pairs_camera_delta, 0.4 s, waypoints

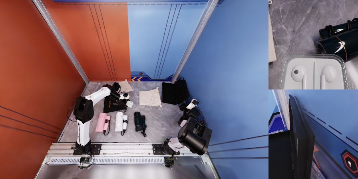R 485 124 740, 44 -58 68, 88 42 -21, 60. L -61 128 757, 80 56 21, -34 71 -62, 57. Camera 793, -1 -65 -76

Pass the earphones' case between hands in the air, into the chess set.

R: position x=-72 y=-19 z=+7 rotation rx=-1.2 ry=-10.0 rz=-11.0 grip=+1 | L: position x=+0 y=+0 z=+0 grip=-10
